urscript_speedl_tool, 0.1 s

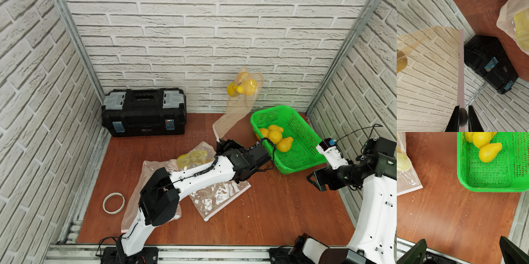R 423 641 334, -17 87 46, 94 0 34, 90. L 91 661 484, -33 31 89, -61 66 -45, 10. Camera 895, 1 78 63, 100 -1 0

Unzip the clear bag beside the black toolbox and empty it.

speedl(in_tool([0.000, 0.000, 0.000, 0.00, 0.00, 0.00]), a=5) # right
rq_move(0) # right
speedl(in_tool([0.017, -0.004, 0.010, -0.01, -0.04, 0.37]), a=5) # left
rq_move(255) # left
